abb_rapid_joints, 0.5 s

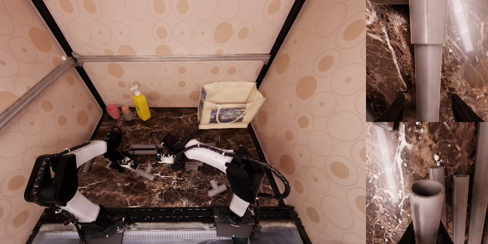R joints 52 101 73 -52 -1 -36, 238 -39 79, 9 14 -99, 99 -12 7, 26. L joints -5 99 55 -49 12 111, 267 250 21, -6 -21 -98, -91 42 -4, 61. Camera -55 -51 795, 64 -4 -77, -6 -100 1
T_ROB_R: MoveAbsJ [52.5,101.3,73.2,-52.1,-1.0,-35.5], vmax, fine, tool0;
T_ROB_R: g_MoveTo 25.8;
T_ROB_L: MoveAbsJ [-5.2,98.6,55.2,-48.6,12.0,110.8], vmax, fine, tool0;
T_ROB_L: g_MoveTo 60.8;

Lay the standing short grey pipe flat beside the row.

T_ROB_R: MoveAbsJ [54.4,104.2,72.3,-54.3,2.2,-37.7], vmax, fine, tool0;
T_ROB_R: g_MoveTo 0.0;
T_ROB_L: g_MoveTo 61.9;
